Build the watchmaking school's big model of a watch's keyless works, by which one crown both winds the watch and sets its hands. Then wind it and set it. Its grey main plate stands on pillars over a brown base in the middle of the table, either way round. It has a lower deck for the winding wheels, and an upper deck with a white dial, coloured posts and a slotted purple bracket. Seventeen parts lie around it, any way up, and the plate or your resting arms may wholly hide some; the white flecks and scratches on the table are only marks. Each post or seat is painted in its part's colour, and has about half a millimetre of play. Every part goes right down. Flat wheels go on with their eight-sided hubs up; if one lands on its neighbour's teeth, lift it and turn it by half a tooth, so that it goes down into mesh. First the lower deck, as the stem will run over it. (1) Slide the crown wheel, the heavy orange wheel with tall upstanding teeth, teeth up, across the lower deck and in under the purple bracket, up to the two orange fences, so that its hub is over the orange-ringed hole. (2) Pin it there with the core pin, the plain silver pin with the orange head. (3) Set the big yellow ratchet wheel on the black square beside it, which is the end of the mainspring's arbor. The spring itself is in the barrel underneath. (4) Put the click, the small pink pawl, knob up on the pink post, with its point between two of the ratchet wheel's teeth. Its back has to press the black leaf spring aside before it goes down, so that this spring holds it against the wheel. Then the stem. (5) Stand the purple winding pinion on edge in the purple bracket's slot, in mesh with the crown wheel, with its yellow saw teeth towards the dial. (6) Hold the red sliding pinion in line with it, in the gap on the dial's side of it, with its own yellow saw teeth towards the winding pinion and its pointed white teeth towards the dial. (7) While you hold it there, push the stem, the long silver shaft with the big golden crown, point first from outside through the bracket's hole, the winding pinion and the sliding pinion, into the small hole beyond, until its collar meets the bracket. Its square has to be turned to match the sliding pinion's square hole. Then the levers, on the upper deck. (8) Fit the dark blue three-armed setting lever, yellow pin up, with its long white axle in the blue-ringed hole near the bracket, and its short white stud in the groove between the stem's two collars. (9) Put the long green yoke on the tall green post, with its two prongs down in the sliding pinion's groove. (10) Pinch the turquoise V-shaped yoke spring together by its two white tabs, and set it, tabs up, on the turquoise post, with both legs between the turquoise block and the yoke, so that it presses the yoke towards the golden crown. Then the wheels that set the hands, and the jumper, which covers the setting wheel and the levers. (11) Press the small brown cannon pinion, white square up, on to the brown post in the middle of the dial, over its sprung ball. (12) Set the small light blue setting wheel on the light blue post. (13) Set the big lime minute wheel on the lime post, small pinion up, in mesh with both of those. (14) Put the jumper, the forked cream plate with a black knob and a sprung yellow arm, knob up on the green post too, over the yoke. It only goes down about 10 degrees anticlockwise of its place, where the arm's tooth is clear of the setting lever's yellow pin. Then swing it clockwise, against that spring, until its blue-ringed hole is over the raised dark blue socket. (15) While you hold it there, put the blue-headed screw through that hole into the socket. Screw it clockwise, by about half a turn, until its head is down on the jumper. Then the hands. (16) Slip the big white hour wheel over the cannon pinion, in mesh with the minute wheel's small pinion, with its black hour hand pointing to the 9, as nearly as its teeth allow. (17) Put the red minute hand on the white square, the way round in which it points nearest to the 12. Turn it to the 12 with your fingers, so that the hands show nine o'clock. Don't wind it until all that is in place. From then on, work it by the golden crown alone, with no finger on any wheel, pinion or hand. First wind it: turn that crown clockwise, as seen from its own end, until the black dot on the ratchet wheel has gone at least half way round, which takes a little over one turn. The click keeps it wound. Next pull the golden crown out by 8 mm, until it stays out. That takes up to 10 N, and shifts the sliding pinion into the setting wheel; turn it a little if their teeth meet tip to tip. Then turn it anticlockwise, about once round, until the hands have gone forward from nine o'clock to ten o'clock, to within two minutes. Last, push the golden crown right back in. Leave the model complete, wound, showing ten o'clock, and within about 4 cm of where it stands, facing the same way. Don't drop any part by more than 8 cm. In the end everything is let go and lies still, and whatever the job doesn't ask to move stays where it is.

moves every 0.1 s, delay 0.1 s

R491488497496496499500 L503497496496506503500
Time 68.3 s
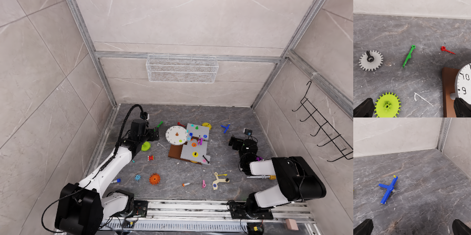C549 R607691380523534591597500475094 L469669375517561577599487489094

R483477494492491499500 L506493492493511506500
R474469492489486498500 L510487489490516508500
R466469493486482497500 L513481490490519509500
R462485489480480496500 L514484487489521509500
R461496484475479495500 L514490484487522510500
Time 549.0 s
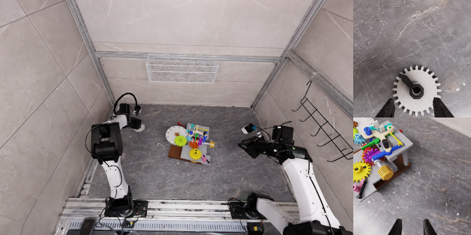C549 R586661351454568558579501562026 L438704410516585550594502467046

L504514501497502499500
L504509502
L504507503
L503505503500502500500
L503506504499502500500
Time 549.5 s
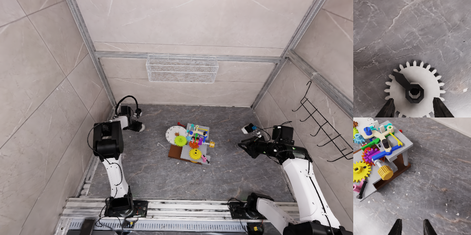C549 R586661351454568558579501562026 L438709409516587547594500467046

L504506503
L504506503
L503503504
L503500505
L503499505
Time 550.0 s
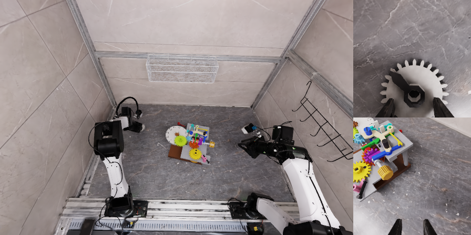C549 R586661351454568558579501562026 L438712409517587546594500467046

L503499504
L503498504
L503498504
L503498504
L503498504
L502497504
L502497503
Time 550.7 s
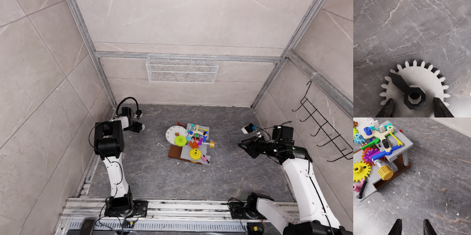C549 R586661351454568558579501562026 L438712410517587546594500466046

L501497502
L501498501
hold
hold
hold
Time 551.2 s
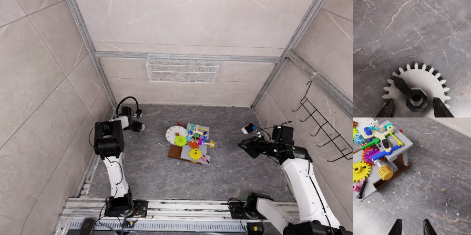C549 R586661351454568558579501562026 L438711410517587546594500466046

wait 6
L501500499499501500464
L501500499499501500464
L501500499499500500481
L501502499499500500489
L501502499499500500489
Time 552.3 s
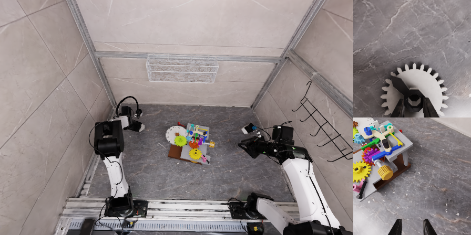C549 R586661351454568558579501562026 L438711410517587546594500465022

L501501499500500500489
L507482496500497500490
L514464492500493500490
L527451484500488500490
L534439480502483500490
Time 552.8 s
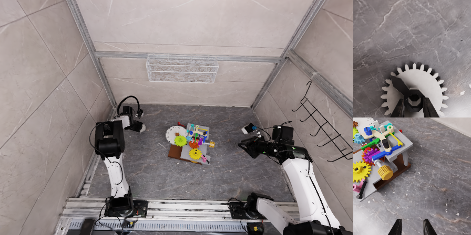C549 R586661351454568558579501562026 L444707408517588544594498467022

L537438476503479501490
L535448471500476500490
L531458469498473500490
L528462468497472500490
L527459469498471501490
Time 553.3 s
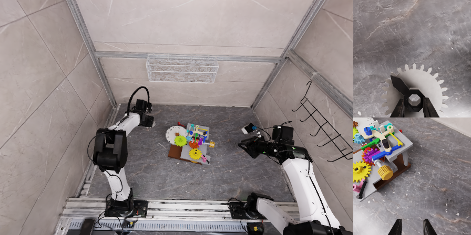C549 R586661351454568558579501562026 L464687400509587548599498484022

L527451472500471501490
L526444475503471501490
L524443473503471501490
L521447472502471502490
L519451471501471503490
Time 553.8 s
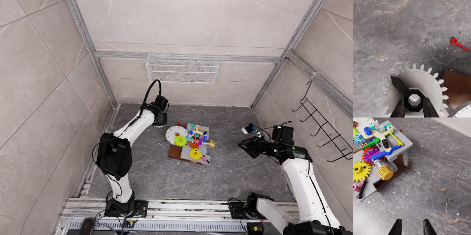C549 R586661351454568558579501562026 L484669391500587549600497507022

L515461473500472503490
L512475474498474505490
L511492472496475506490
L513498472496476506490
L505501478498480506490
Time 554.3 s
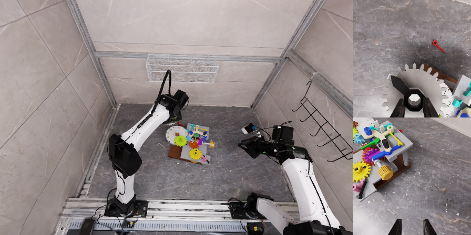C549 R586661351454568558579501562026 L499656383491588547596495529022

L503507482499481506490
L500512484500482506490
L502513487501483506490
L504512489502486506490
L501507493503488505490
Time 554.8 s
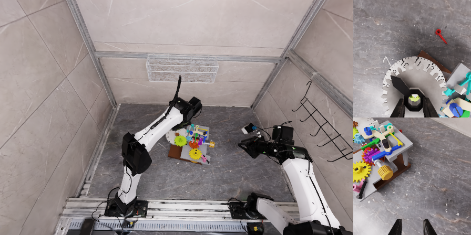C549 R586661351454568558579501562026 L507661376483589542591497542022

L494506497503490505490
L489506499503491505490
L488507500503493506490
L489509499503494506490
L490511499502495506490
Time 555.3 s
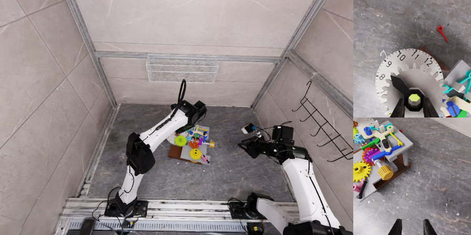C549 R586661351454568558579501562026 L509664375480589541588497548022

L491511500503496506490
L491509501503496505490
L491506501503496505490
L490501502503497505490
L490500502503497505490
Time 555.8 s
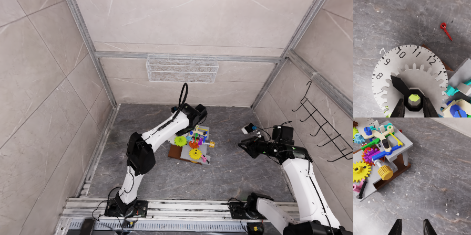C549 R586661351454568558579501562026 L510667374480589540587497549022

L489500501503497505490
L489500501503497505490
L489500501503497506490
L490499501502498505490
L492498500502498504490
L494499499
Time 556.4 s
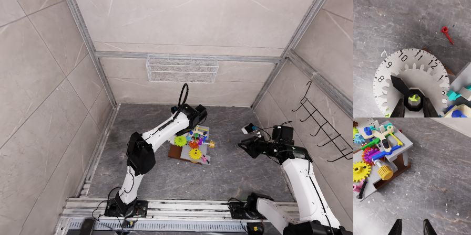C549 R586661351454568558579501562026 L508667375476587543586499551022

L495500498
L497499498
L499499498
L500499499
L500499499
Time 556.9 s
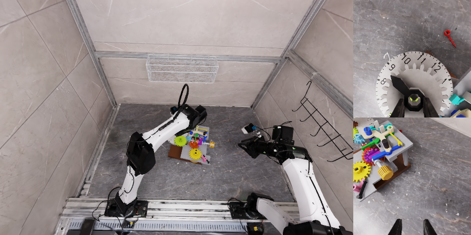C549 R586661351454568558579501562026 L508668375474587543586500551022

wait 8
L501499498
L502499496
L502499497
L501499497
L500498499
L499498499
L500498500
L500498500
hold
hold
hold
hold
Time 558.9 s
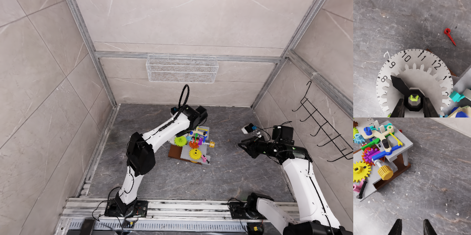C549 R586661351454568558579501562026 L507668374474587543586500552022

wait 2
L499501501
L497502501499499500490
L497503501
L498505501
L499506500498500501490
L499507500
L499507500
L499507501
L499506501
L499506501
L499506501
L499506501
L499505500
L499505500
L499505501
L499505501
L500504501
L500504501
L501503500
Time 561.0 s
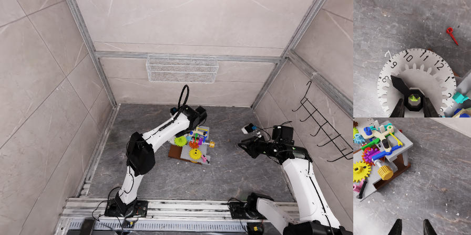C549 R586661351454568558579501562026 L507668374474587542585501552023

L501503500
L501503500
L501503501
L501503501
L501502500
hold
L500497500
L500496500
L500496500
L500500500501500499490
L500504500502500498490
L500505500
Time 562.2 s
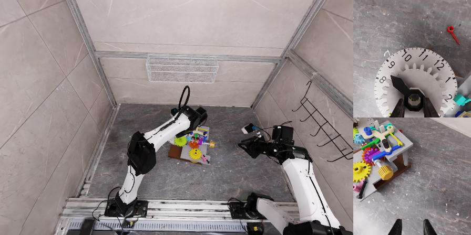C549 R586661351454568558579501562026 L508672374473587541585502552023

L499504499
L500500500502500497490
L499499499502500497490
L499498499503500497490
L499501499502500498490
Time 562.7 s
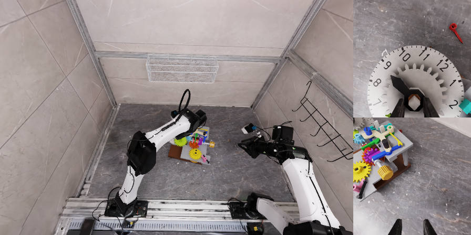C549 R586661351454568558579501562026 L508675375474587541585501552023

L499502499
L499502499
L498502498
L498502498
L498502498
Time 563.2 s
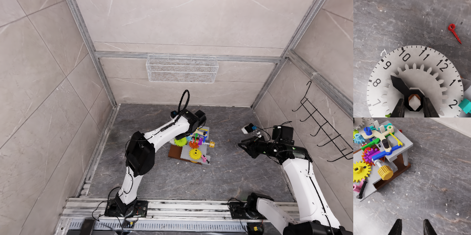C549 R586661351454568558579501562026 L508675374475587542585500552023

L498502498
L498502498
L498502498
L499502499
L499502499
L499502499
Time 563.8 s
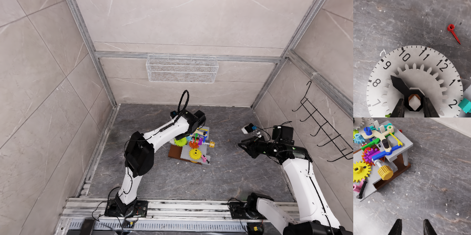C549 R586661351454568558579501562026 L507675374475587543585499552023

L499502499
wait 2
L500501500500500500514
L500501500500500500510
L500501500500500500507
L502497501
L502497501
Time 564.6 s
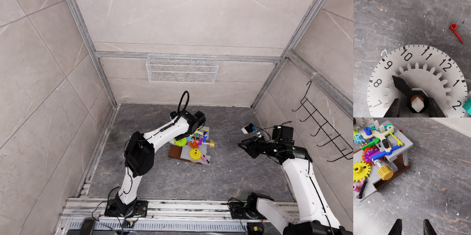C549 R586661351454568558579501562026 L507676374474587542585500552033

L502498501
L502494501
L502490501
L502476501
L502463502
L503469508502505499495
L501484510501510500495
L499498516501515502500
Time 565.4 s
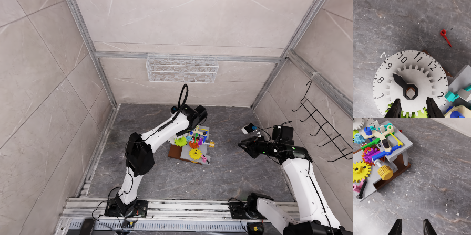C549 R586661351454568558579501562026 L508668376477587544588499548028

L500498522503518500500
L504493530506522498500
L508485535509525495500
L511480540511527493500
L512480542512529493500
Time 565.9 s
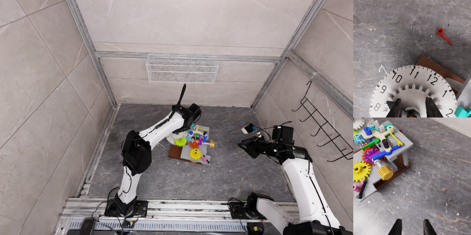C549 R586661351454568558579501562026 L506672384485587547596502528028

L514482542513530493500
L515484542513531493500
L517484542514531493500
L518483543515531492500
L518485542515531492500
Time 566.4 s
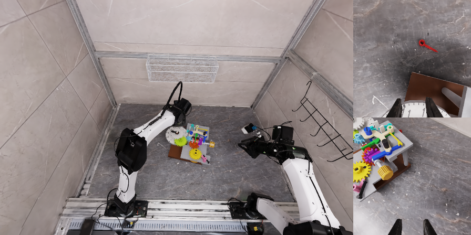C549 R586661351454568558579501562026 L506675396505585552600498495028

L518488542515532493500
L519493541515532493500
L519500540515532494500
L519508539514532494500
L519509538513532494500
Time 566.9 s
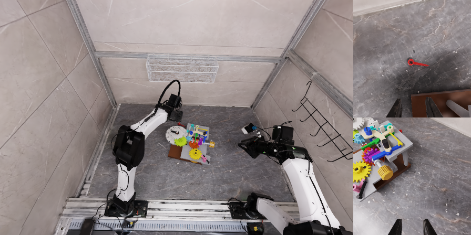C549 R586661351454568558579501562026 L506679409529580553591494459028

L519507537514532494500
L519503537515532493500
L520497536517533492500
L521494535519533492500
L520497529519533492500
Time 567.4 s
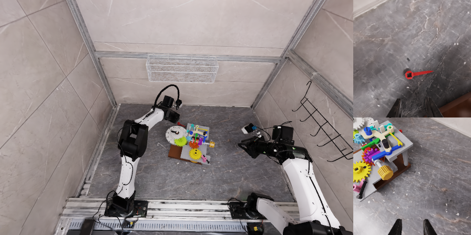C549 R586661351454568558579501562026 L507691417546578543574493434028

L519502524518533492500
L517505518517532492500
L516503515516529492500
L515496512515524492500
L515492511514520492500
